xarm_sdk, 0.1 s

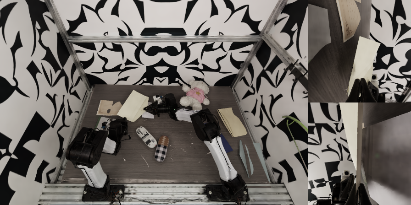R 480 112 69, 12 97 -23, -4 -23 -97, 0. L 398 241 72, 93 -11 -36, 36 -5 93, 0. Camera -123 66 904, 62 -1 -78, 0 -100 1
right.set_servo_cartesian([480.4, 112.5, 68.6, -103.4, 0.4, -7.0])
right.set_gripper_position(3)
left.set_servo_cartesian([398.3, 241.4, 71.6, 111.2, -0.1, 83.1])
left.set_gripper_position(0)

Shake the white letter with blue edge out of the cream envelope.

right.set_servo_cartesian([477.1, 119.5, 48.8, -103.0, 1.2, -5.5])
right.set_gripper_position(0)
left.set_servo_cartesian([398.6, 250.0, 69.8, 110.8, -0.3, 84.1])
